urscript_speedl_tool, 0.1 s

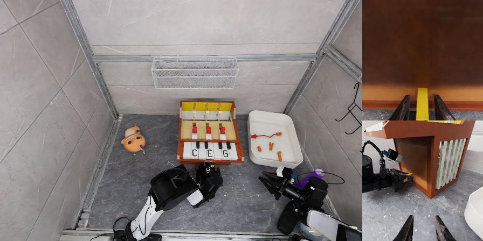R 345 744 343, -73 15 67, 68 2 74, 30. L 108 825 463, 4 21 98, 100 -1 -4, 33. Camera 877, -2 73 68, 100 2 0

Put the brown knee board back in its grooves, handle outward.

speedl(in_tool([0.000, 0.000, 0.000, 0.00, 0.00, 0.00]), a=5) # right
rq_move(174) # right
speedl(in_tool([0.002, 0.001, -0.088, 0.00, 0.00, 0.00]), a=5) # left
rq_move(162) # left
